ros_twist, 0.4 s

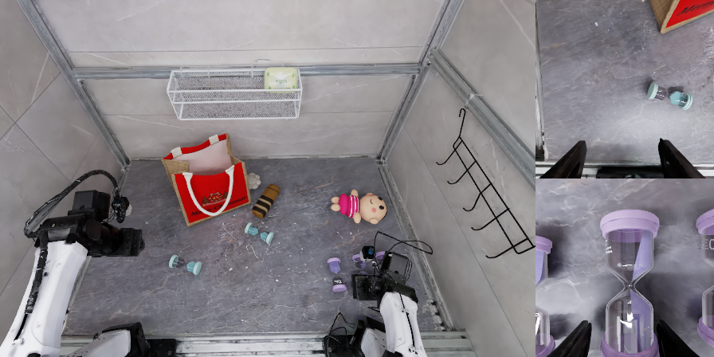R 175 -353 21, 41 1 -91, 0 -100 -1, 59. L 231 331 205, 33 0 -95, 0 -100 0, 64. Camera -110 -51 897, 64 -1 -77, -2 -100 -1

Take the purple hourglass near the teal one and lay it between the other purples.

right_twist: {linear: {x: -0.024, y: 0.001, z: 0.057}, angular: {x: 0.00, y: 0.04, z: -0.01}}
right_gripper: {position: 0.060}
left_twist: {linear: {x: 0.001, y: 0.001, z: 0.000}, angular: {x: 0.00, y: -0.01, z: 0.00}}
left_gripper: {position: 0.064}
